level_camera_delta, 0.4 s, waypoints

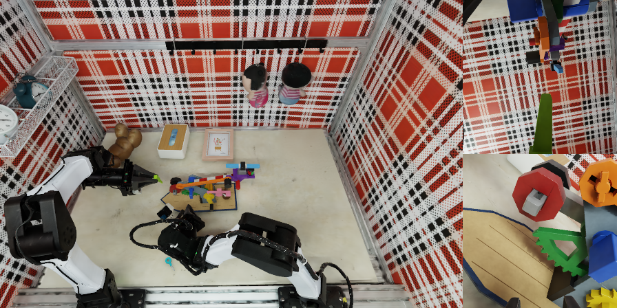R -162 788 399, -19 30 94, 76 -56 33, 29. L -252 650 441, 97 23 11, -8 -16 98, 12. Camera 879, 0 77 64, 100 1 0

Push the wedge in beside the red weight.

R500500500500500500501 L511520512490501497488
